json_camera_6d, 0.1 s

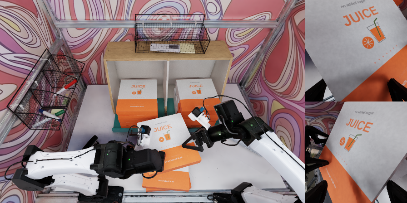R 148 157 667, -79 37 50, 50 -10 86, 92. L -3 203 651, 41 5 91, 91 6 -41, 93. Camera 870, 0 -63 -78
{"right": {"position": [0.148, 0.157, 0.667], "rotation": [-0.368, -0.924, 0.103, 0.497, -0.102, 0.862], "gripper": 0.092}, "left": {"position": [-0.003, 0.203, 0.651], "rotation": [0.079, -0.997, 0.021, 0.911, 0.063, -0.408], "gripper": 0.093}}

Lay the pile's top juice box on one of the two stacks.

{"right": {"position": [0.119, 0.115, 0.637], "rotation": [-0.360, -0.933, 0.023, 0.401, -0.133, 0.906], "gripper": 0.092}, "left": {"position": [0.019, 0.154, 0.617], "rotation": [0.131, -0.991, 0.014, 0.815, 0.100, -0.571], "gripper": 0.092}}
